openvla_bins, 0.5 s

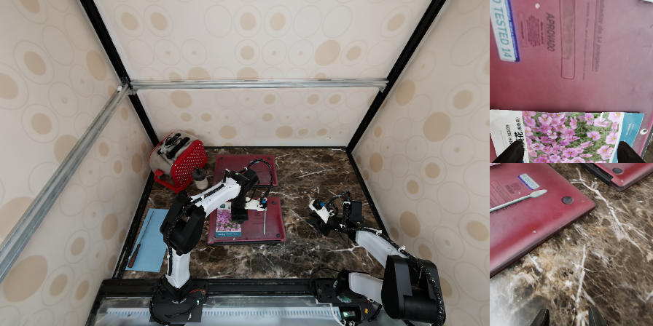R 286 240 883, -63 1 78, 61 -61 51, 33. L -21 224 891, 3 66 75, 6 75 -66, 73. Camera 907, 0 -63 -77

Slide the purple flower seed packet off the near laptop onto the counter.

128 128 128 128 128 128 92 141 139 141 127 129 130 199
